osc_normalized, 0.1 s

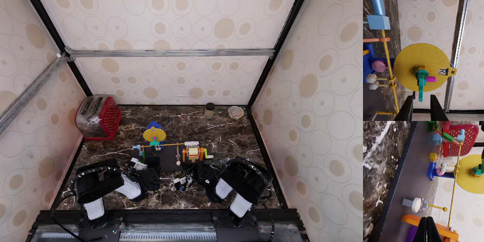R 242 -67 70, 68 66 -33, 23 24 94, 0. L 283 82 157, 100 10 0, 0 1 100, 24. Camera -127 -56 885, 64 -1 -77, -1 -100 0

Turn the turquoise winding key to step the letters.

[-0.002, -0.003, -0.007, -0.002, 0.013, 0.004, 1.00, 0.027, 0.004, 0.005, -0.005, -0.002, 0.000, 0.49]
